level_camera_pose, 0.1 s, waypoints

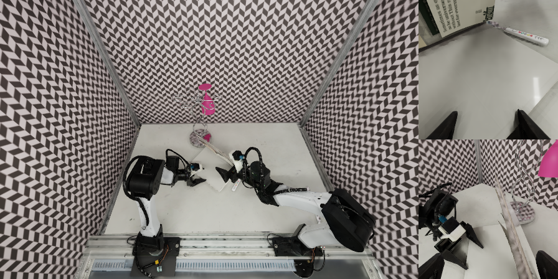R 63 691 419, -72 19 66, 68 4 73, 93. L -48 864 447, 91 36 20, 18 10 -98, 64. Camera 881, -1 78 63, 100 1 0
R516673355428519566568504573093 L488716362591536520518510402064

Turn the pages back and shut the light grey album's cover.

R514680351432530567570501571092 L486708363588542523522507403065
